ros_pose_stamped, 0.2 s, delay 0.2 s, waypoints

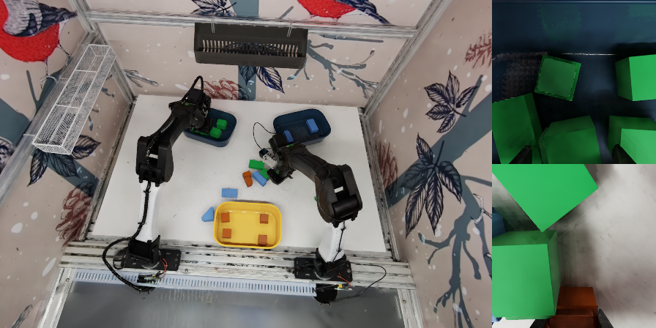R 343 -140 19, 9 8 -99, 69 -72 0, 31. L 563 189 46, 39 -10 -91, -28 -96 -2, 57. Camera -121 -16 978, 48 1 -88, 6 -100 2
right_pose: {position: {x: 0.3428, y: -0.1404, z: 0.0194}, orientation: {x: -0.926, y: -0.373, z: -0.056, w: 0.023}}
right_gripper: {position: 0.0306}
left_pose: {position: {x: 0.5632, y: 0.1892, z: 0.0457}, orientation: {x: 0.968, y: -0.141, z: 0.206, w: 0.022}}
left_gripper: {position: 0.0572}

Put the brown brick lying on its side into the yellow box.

right_pose: {position: {x: 0.3364, y: -0.1365, z: 0.0763}, orientation: {x: -0.926, y: -0.374, z: -0.056, w: 0.022}}
right_gripper: {position: 0.0000}
left_pose: {position: {x: 0.5484, y: 0.1799, z: 0.1117}, orientation: {x: 0.968, y: -0.140, z: 0.209, w: 0.022}}
left_gripper: {position: 0.0574}
